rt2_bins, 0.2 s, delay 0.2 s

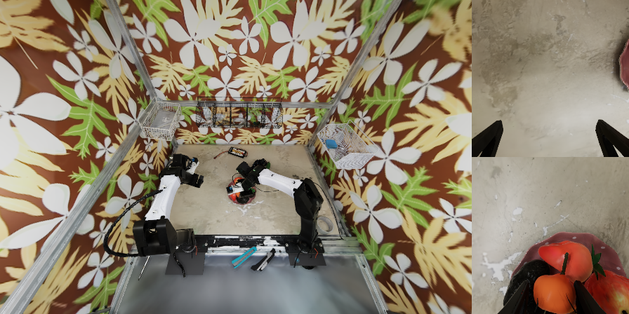R 256 41 82, -7 41 -91, 93 35 9, 49. L 304 303 164, 40 -13 -91, -30 -95 0, 95. Camera -114 60 885, 63 0 -77, 0 -100 0

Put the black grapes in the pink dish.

0 130 113 148 127 129 120 124 141 101 124 127 120 109 0
